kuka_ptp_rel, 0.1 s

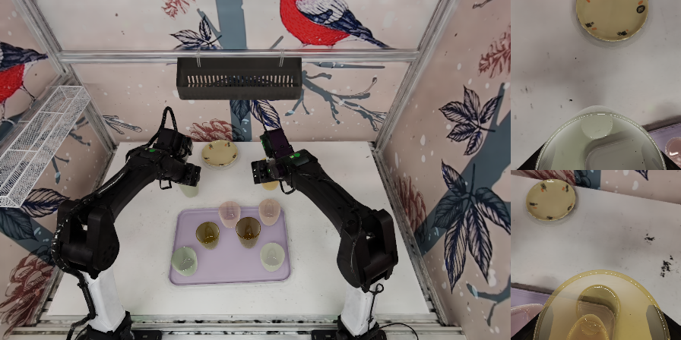R joints 28 106 96 -42 9 11, 453 -102 193, 60 14 -79, 23 -97 0, 83. L joints -14 111 96 -45 0 -1, 472 180 138, 46 -11 -88, -23 -97 0, 77. Camera -113 -54 881, 64 0 -77, 0 -100 0

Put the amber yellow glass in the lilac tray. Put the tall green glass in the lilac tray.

R: PTP_REL {A1 1.30, A2 -0.84, A3 -0.53, A4 -0.49, A5 0.59, A6 0.76}
R: GRIP(44.6)
L: PTP_REL {A1 -0.15, A2 -0.51, A3 -0.14, A4 -0.41, A5 -0.01, A6 -0.16}
L: GRIP(44.6)
